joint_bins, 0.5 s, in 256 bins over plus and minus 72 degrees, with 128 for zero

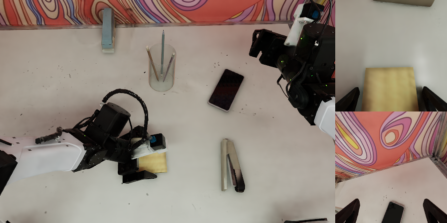R joints 3 83 56 5 3 16, 457 -293 233, 93 -1 -37, -11 -96 -25, 92. L joints -37 100 41 1 33 41, 227 16 14, 1 -70 -71, -100 -3 1, 91. Camera 0 5 723, 47 -5 -88, -3 -100 4

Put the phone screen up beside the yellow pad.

128 128 128 128 128 128 255 128 128 128 128 128 128 254
